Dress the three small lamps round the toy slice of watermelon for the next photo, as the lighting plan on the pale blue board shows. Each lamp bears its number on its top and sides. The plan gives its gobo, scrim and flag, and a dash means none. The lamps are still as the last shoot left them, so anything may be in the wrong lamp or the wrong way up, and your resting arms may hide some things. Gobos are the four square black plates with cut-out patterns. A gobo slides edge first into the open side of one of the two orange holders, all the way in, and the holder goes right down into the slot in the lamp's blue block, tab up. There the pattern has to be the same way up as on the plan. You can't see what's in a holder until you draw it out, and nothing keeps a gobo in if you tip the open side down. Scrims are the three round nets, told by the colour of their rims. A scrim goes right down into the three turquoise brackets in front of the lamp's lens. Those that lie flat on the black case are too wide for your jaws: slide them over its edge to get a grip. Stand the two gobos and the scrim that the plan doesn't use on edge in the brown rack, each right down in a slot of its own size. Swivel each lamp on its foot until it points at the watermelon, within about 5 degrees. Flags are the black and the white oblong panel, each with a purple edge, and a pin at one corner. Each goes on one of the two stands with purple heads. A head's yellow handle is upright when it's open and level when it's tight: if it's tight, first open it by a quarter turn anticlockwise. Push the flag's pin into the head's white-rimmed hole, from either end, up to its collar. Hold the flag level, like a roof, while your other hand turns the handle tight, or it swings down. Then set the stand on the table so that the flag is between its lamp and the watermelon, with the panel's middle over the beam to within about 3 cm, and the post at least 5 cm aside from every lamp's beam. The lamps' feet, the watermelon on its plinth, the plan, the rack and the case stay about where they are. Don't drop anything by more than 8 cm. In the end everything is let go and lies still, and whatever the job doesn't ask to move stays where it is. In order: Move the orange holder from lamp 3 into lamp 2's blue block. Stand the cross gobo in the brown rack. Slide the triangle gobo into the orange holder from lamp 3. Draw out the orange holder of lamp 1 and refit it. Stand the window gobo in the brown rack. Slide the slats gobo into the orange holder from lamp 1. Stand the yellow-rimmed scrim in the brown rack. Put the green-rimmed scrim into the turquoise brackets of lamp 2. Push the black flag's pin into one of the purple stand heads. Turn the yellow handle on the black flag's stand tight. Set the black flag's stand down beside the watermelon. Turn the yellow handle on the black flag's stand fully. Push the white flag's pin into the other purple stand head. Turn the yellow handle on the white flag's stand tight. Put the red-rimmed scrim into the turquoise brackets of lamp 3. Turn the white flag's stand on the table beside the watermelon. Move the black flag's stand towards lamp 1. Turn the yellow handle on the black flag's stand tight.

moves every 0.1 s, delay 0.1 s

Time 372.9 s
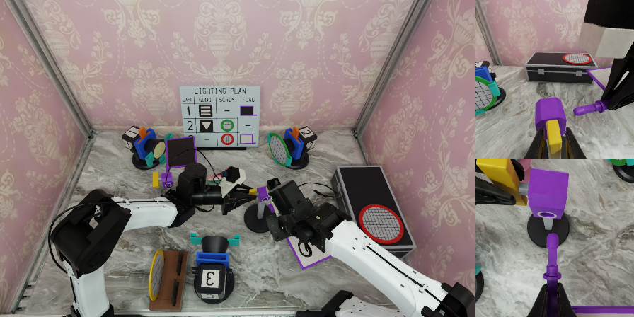C551 R531681346486586549593494537010 L516675364597517516516501401021

L497508500497499502500
L497507500497499502500
L497505499497500502500
L497505499497500502500
L498504499497500502500
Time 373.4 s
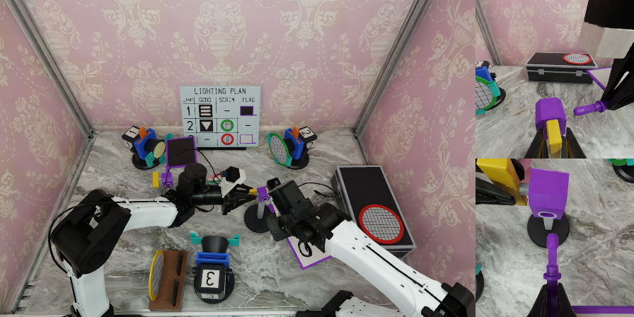C551 R531681346486586548593494537010 L516675364597518516516500401021

L499503498
L499502498
L499501498
L499501499
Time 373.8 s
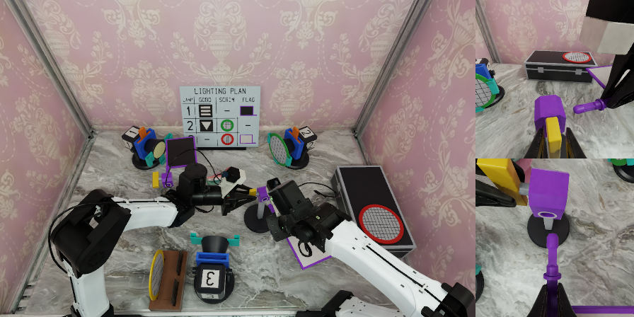C551 R531681346486586548593494537010 L516676364597519515516499401021

hold
hold
L500499498
L500498499
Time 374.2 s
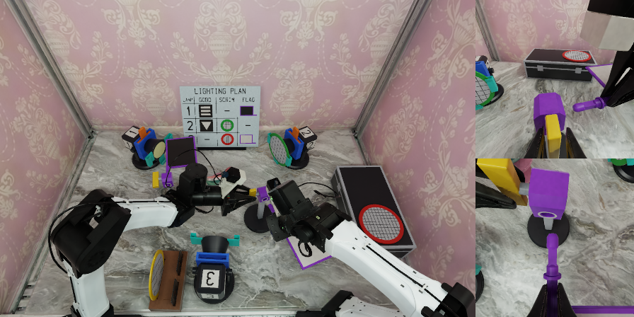C551 R531681346486586548593494537010 L516677364597520515516498401021

L500498499
L499498499
L500498499
L500497499
L500498499
R497500500500502500491 L498498501
R494500501499503501491 L497498503501501500500
R492499502499505501491 L497499503501502500500
R496499503499505500491 L497499504
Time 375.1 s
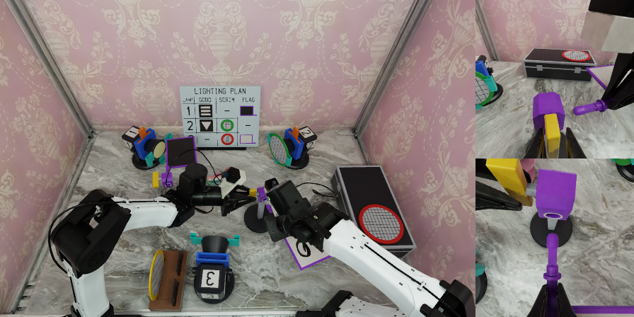C551 R529681346485587548593495537010 L516677364597520514515498401021

R497499503500507500491 L498498504
R498499503500508499491 L500497503
R498499503500509499491 L501497503
R500499503500507499491 L501497503502501500488
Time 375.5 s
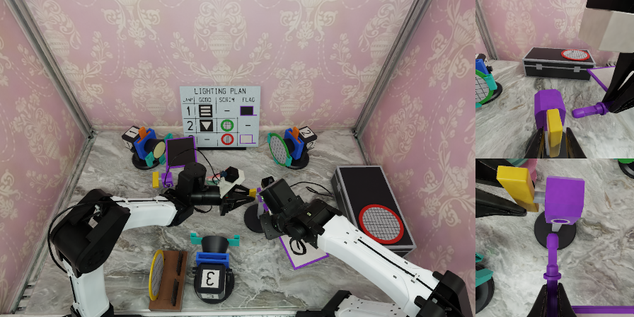C551 R526681347486587547594497534010 L515677364597520513514497401021

R504500503501506499491 L501497503503501500488
R506500502501504499491 L500497503502500500494
R505500502501503498491 L501498502
R505500502501502498491 L501498502
